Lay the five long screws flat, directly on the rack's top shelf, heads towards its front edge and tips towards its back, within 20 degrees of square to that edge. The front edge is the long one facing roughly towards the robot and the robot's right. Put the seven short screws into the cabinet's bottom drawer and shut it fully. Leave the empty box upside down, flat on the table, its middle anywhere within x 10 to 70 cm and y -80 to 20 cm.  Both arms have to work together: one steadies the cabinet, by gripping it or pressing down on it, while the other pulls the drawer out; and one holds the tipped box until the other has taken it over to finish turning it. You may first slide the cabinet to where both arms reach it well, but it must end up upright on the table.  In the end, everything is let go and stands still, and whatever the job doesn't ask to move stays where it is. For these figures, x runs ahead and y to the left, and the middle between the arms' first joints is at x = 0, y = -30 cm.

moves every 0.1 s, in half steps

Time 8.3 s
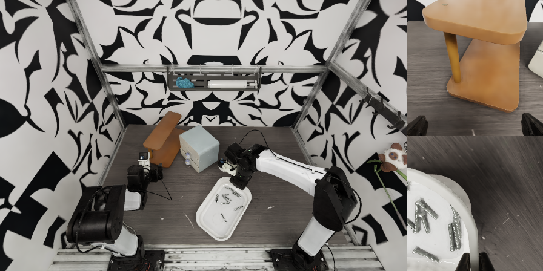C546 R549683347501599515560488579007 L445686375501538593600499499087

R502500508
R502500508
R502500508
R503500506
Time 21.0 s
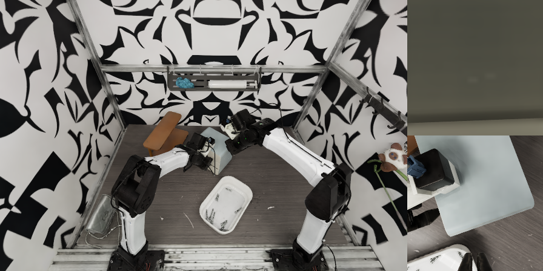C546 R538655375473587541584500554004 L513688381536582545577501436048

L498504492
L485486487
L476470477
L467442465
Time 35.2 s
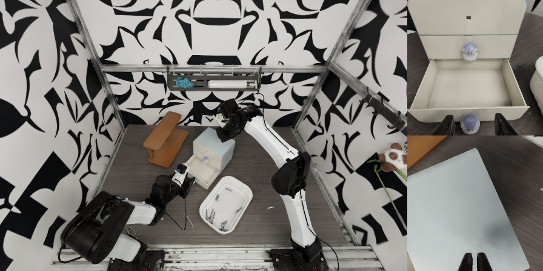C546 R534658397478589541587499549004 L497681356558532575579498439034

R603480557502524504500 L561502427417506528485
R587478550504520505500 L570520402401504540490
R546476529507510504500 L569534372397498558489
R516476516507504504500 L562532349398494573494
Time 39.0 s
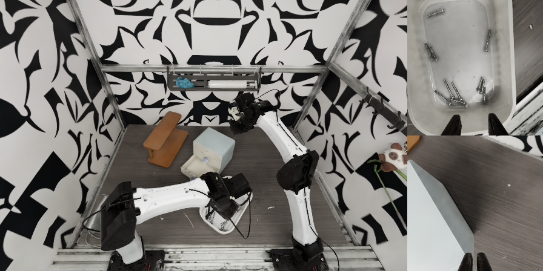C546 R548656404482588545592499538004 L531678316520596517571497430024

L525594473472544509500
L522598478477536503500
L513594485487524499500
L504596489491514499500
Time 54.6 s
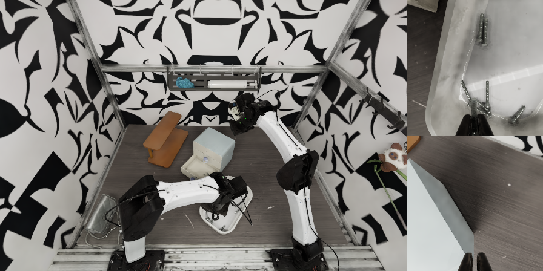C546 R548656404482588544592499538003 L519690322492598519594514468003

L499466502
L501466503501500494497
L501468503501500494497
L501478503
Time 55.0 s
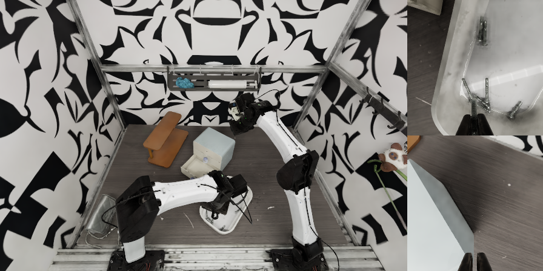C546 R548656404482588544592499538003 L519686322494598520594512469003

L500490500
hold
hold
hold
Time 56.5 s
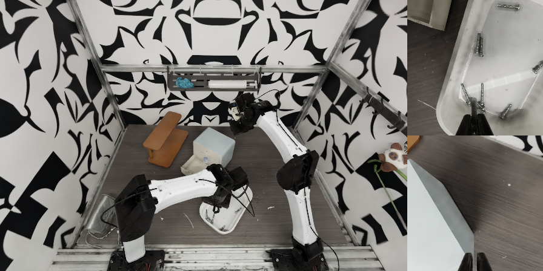C546 R548656404482588544592499538003 L521681326498598521595508471003

L506428637516448479497
L485446646515442481497
L475456647517442482497
L461460648518442480497
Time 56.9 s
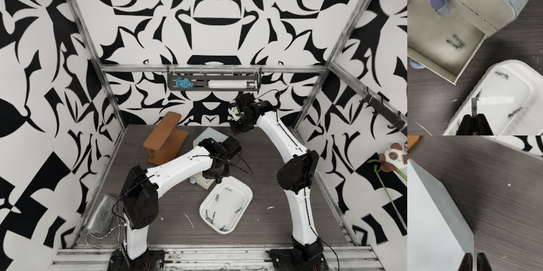C546 R548656404482588544592499538003 L522668353506595532600493502003

L455458654521442480497
L445458655523442481497
L440460657525442480497
L426464652525442480497
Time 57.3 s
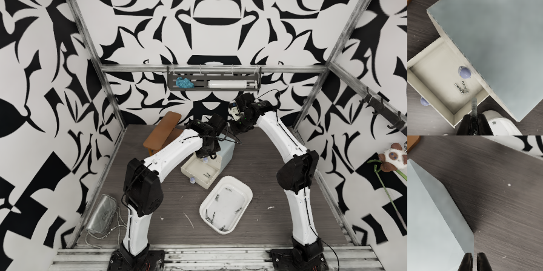C546 R548656404482588544592499538003 L512660377506590543594480529003

L417466648527442481497
L405466644526442483497
L398468640526444483497
L389474632526444483497
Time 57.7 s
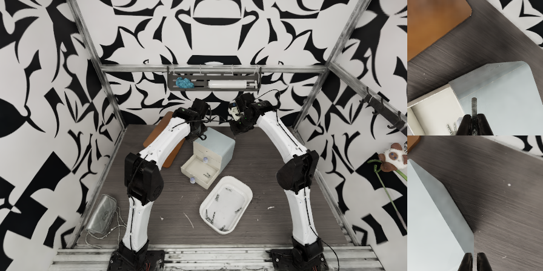C546 R548656404482588544592499538003 L497654399501584554579467551003

L379478626525446484497
L370486617524446486497
L366490612524446486497
L360506599520448489497
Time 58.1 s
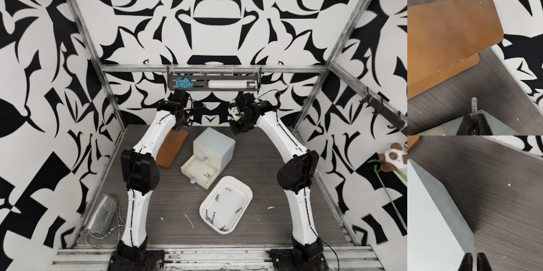C546 R548656404482588544592499538003 L475652417491579561560455566003

L360516590517450491497
L385540568507458495497
L412556549499466497497
L453558526497480498497
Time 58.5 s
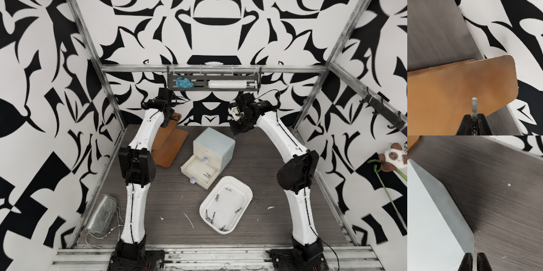C546 R548656404482588544592499538003 L457656426482577561545451575003

L480552514498488499497
L493540508500492500497
L496530507504494500497
L497508510509494501497
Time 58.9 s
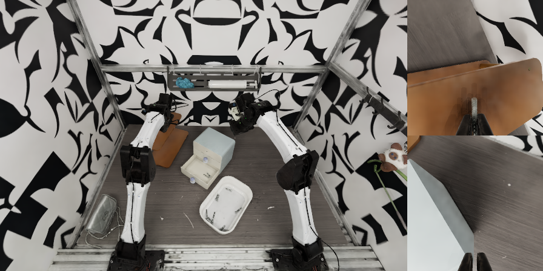C546 R548656404482588544592499538003 L455666427480581556542456579003

L497500510511496502497
L496492507511496502497
L497494505509496501497
L496496502506496501497
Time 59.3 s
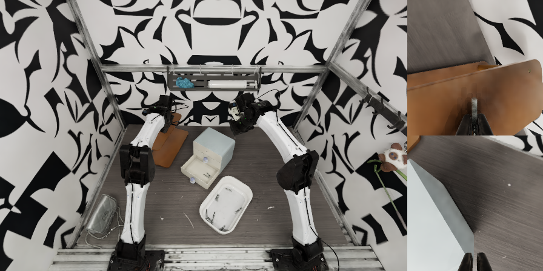C546 R548656404482588544592499538003 L455667428481579558542453578003

L496498502504496500497
L497498498
L497498498
L498498496
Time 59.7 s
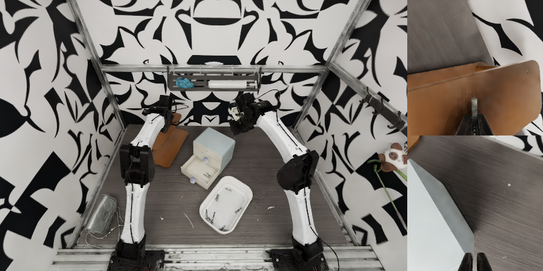C546 R548656404482588544592499538003 L455667428481578559542452577003

L498500496
L496498495
L496498495
L496498495
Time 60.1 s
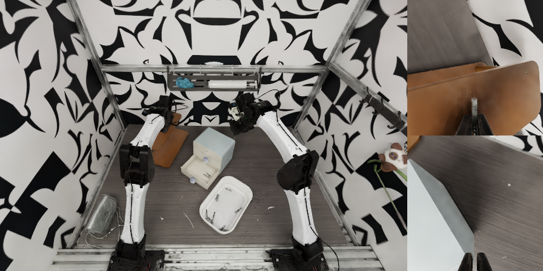C546 R548656404482588544592499538003 L455667428481578560541451577003

L496498495
L497498498
L497498498
hold
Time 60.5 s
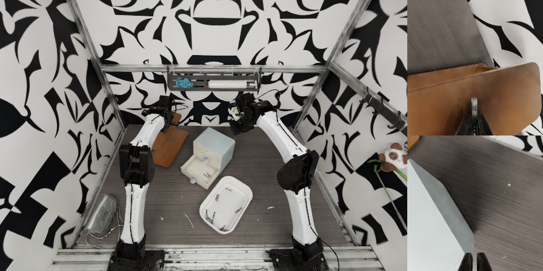C546 R548656404482588544592499538003 L455667428480578559540451577003

hold
hold
hold
L501500498499500502514
L501500498499500502513
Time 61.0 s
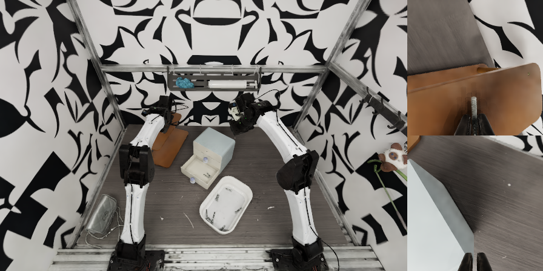C546 R548656404482588544592499538003 L455667428479578559540452578010

L502500501500500500510
hold
L504496500
L505486499
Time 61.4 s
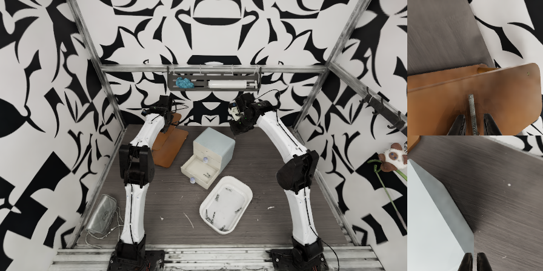C546 R548656404482588544592499538003 L454667427479578559540453578015

L509474501
L511464504
L515466506
L518480506
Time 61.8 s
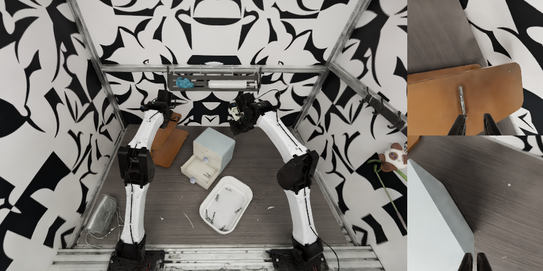C546 R548656404482588544592499538003 L455657426479577561541450577015

L552490491497510501500
L586496476495520504500
L626502450492534507500
L648488428492542507500
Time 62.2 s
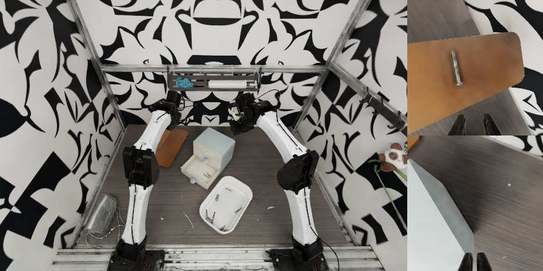C546 R548656404482588544592499538003 L469659421483580557550457575015

L648474412493546508500
L641470408493548508500
L630486399488548509500
L625504392484550512500
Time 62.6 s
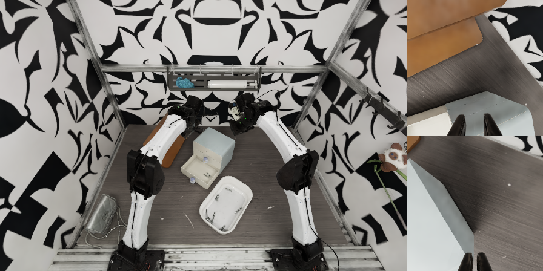C546 R548656404482588544592499538003 L490656407492582556567462564015

L616518380479552513505
L612520370478552515505
L601520362478554515500
L593520355478554515500
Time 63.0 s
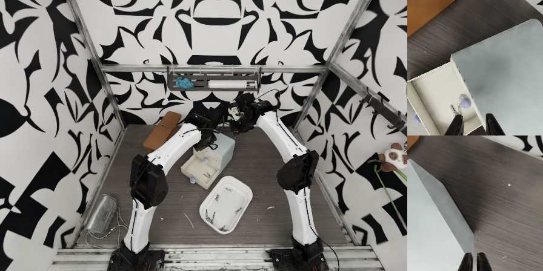C546 R548656404482588544592499538003 L510660383498589546587479545019

L579526347477556517500
L571528345477556517500
L555536340476556518500
L547540338476558518500
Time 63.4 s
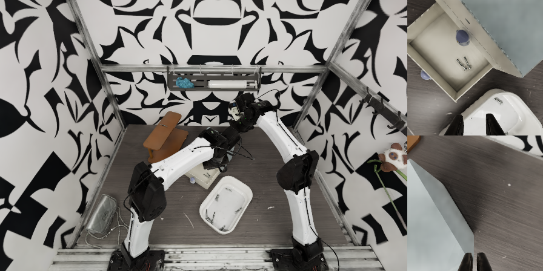C546 R548656404482588544592499538003 L521665357499594535598494519019

L529548337475558520500
L520554336476558521500
L505568348476552521500
L497580362480548519500
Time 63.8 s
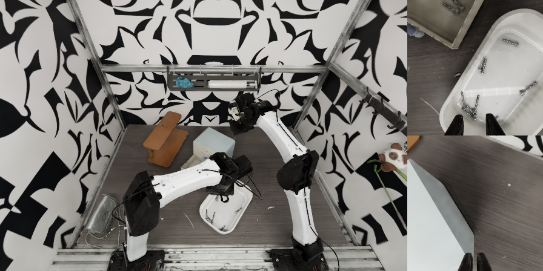C546 R548656404482588544592499538003 L523674331494597525599509489019

L491580403484536512500
L495574437489524503500
L509544473494512494500
L515520490496506491500
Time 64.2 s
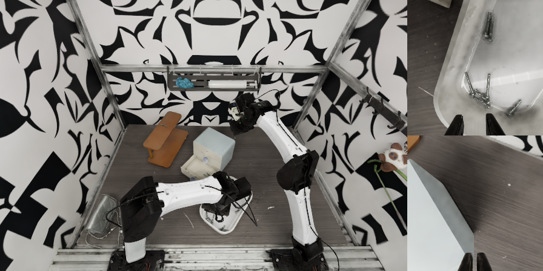C546 R548656404482588544592499538003 L519685321488597521596517476019

L520502498498504487500
L516500496499502490500
L512502495498502492500
L508504493496502495500
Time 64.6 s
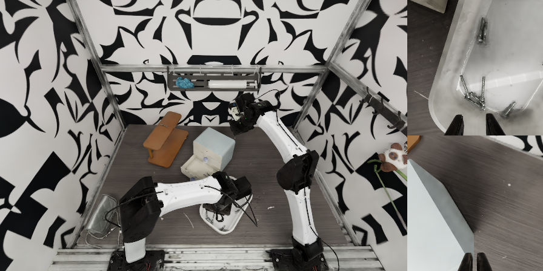C546 R548656404482588544592499538003 L521685321492597522596514475019

L507504492496502495500
L504502493
L502502497
hold
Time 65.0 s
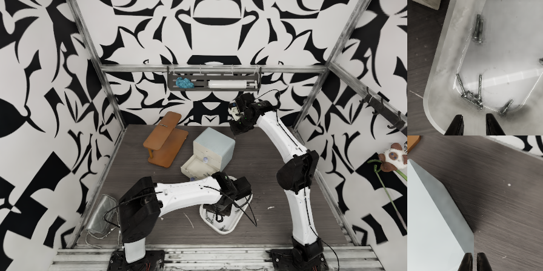C546 R548656404482588544592499538003 L522685320493598520596512475019

hold
hold
hold
L498522499
L499546497
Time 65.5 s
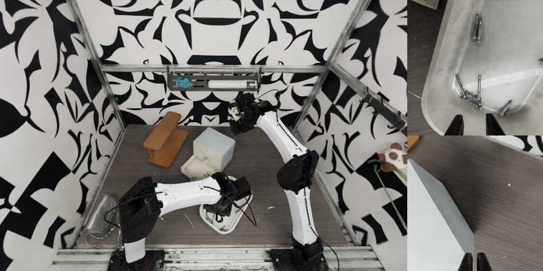C546 R548656404482588544592499538003 L521687320493598520596512474019

L500564496499502502500
L507570500
L512570503
L511572504
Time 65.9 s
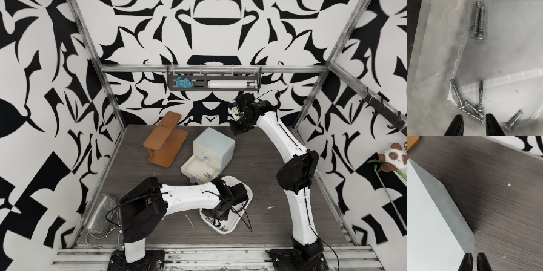C546 R548656404482588544592499538003 L520695319494598520596512474019

L510566503
L510556503
L508546502
L506540501
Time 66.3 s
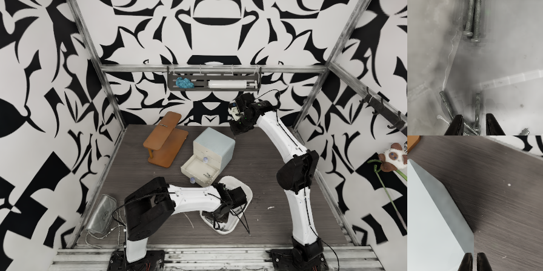C546 R548656404482588544592499538003 L521702320495598520596511474019

L504534500
L502530501
L498526499
L497524498
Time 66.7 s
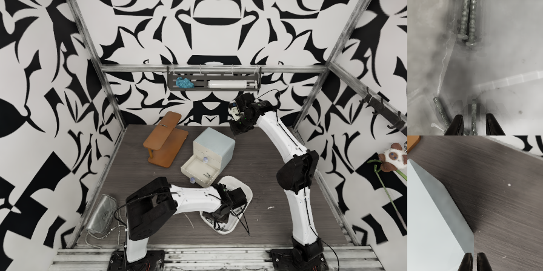C546 R548656404482588544592499538003 L522703320496598521596510474019

L495522497499500506500
L495522497499500506500
L495522497499500506500
L495520497499500506500
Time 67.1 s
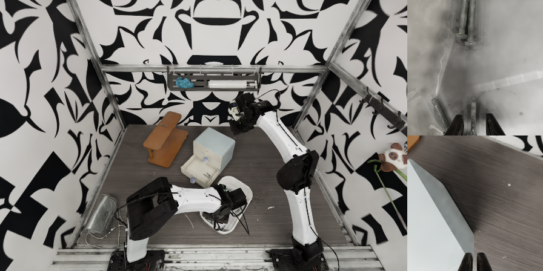C546 R548656404482588544592499538003 L522704320495598521596510473019

L497516498499500506500
L496510500
L497508501
L497508501
L497508501
L497508501501500503480
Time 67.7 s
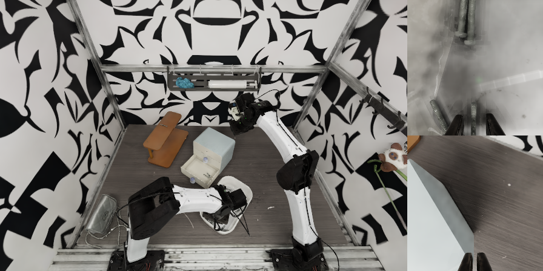C546 R548656404482588544592499538003 L522705320495598521596511473013

L497508501501500503480
L493508500500500504494
L491508499
L491498499
L491490499
L491466499
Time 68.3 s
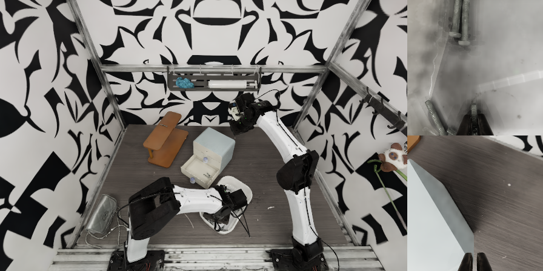C546 R548656404482588544592499538003 L522705319495598521596511473003

L491440499
L496410502
L504384505
L502384504
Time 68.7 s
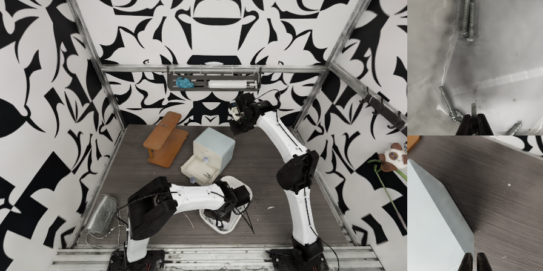C546 R548656404482588544592499538003 L523697320492598519595513473003

L496394502
L489426498
L488450497
L491462499
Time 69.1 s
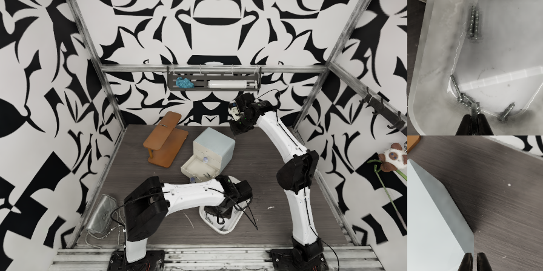C546 R548656404482588544592499538003 L522690319490598518595514473003

L498464503503500495497
L501464505504500493497
L503464506505500491497
L504466505505500491497
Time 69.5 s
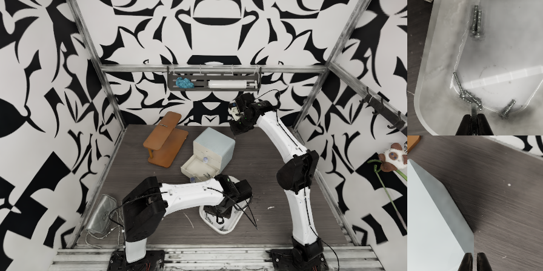C546 R548656404482588544592499538003 L522688319491598519595514473003

L504476505504500493497
L502490504
hold
L498504503
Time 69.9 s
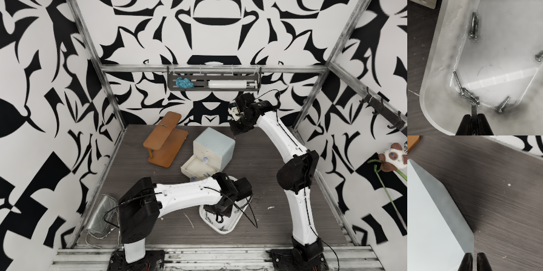C546 R548656404482588544592499538003 L522685320494598520596511473003

L498504503
L499504502
L500504500
hold
L499504502
L499504502
hold
hold
L500504500
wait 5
L504472537501484494497
L512442576501468487497
L510422626504450477497
L501420651505438471497
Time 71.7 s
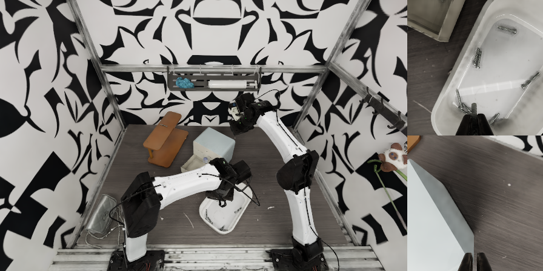C546 R548656404482588544592499538003 L524676335499597524599504489003

L477436653504434470497
L467450649501434470497
L455458647502436469497
L450458647506438466497
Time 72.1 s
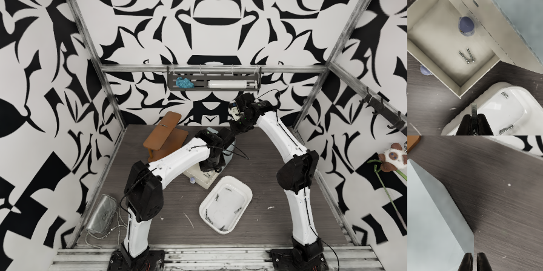C546 R548656404482588544592499538003 L516667362503596529597490524003

L436460643506440466497
L430458645509440464497
L419462640511442465497
L410466633512444468497
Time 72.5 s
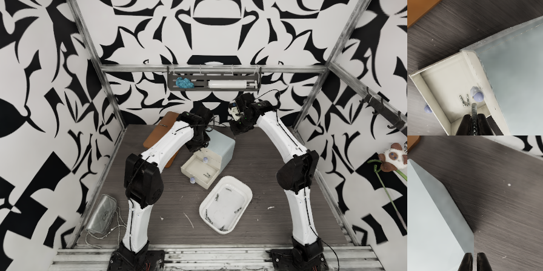C546 R548656404482588544592499538003 L501662386505593537581475553003

L399468627514446469497
L394470624516448468497
L381474614517450471497
L374476610519450472497
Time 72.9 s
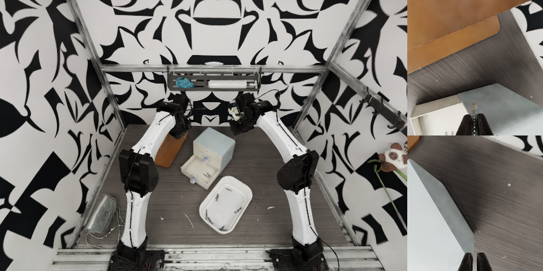C546 R548656404482588544592499538003 L479658405502589545559463572003

L369484600518452473497
L365490593515454474497
L386508570509462477497
L408524551502470480497
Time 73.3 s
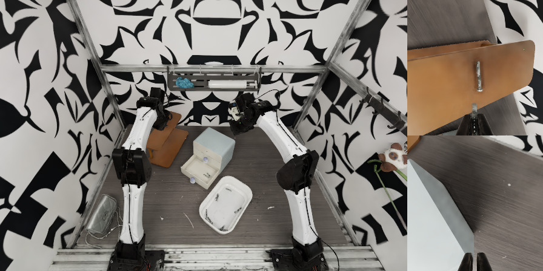C546 R548656404482588544592499538003 L454658419497586551536454581003

L457536522497484485497
L493534512498492487497
L517526507502500489497
L519516511506502490497
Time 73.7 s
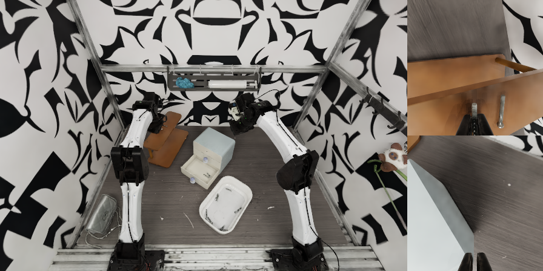C546 R548656404482588544592499538003 L448667420496589545529458586003

L518500513509502492497
L518490513511502493497
L517494510509502492497
L518498506507502492497
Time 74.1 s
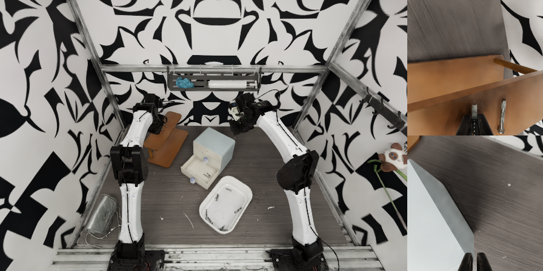C546 R548656404482588544592499538003 L449668421496588548529455585003

L518500506507502492497
L516502505504502493497
L517502503504502493497
L517502503502502492497
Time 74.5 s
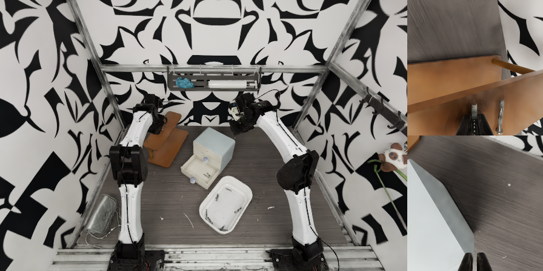C546 R548656404482588544592499538003 L449668421496587550529454584003

L516502500501502494497
L516502500500502493497
L516502500500502493497
L516502500500502493497
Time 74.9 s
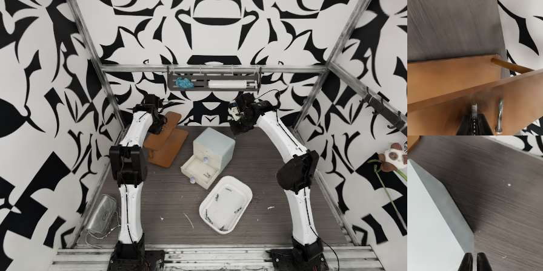C546 R548656404482588544592499538003 L449668421497587550529453584003

L514502499
L512502500
L507502500
L505502499
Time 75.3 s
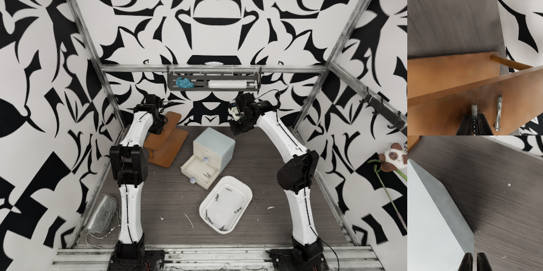C546 R548656404482588544592499538003 L450668421499587550528452583003

hold
hold
hold
L498502499499500502514
L498502499499500502513
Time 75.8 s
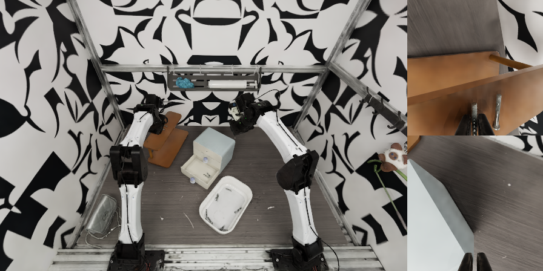C546 R548656404482588544592499538003 L451668421499586550528452583005

L499502497499500502510
L498506492
L499500490
L502492489
L503476490
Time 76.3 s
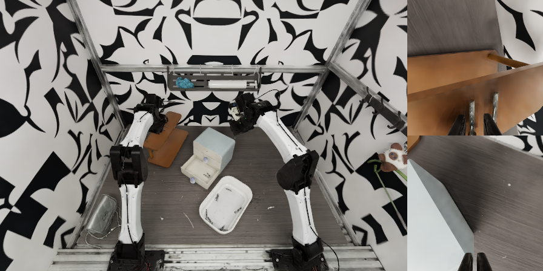C546 R548656404482588544592499538003 L451667421500587550528452583015

L506464494
L502456504
L500454507506498501500
L534452497508508507500
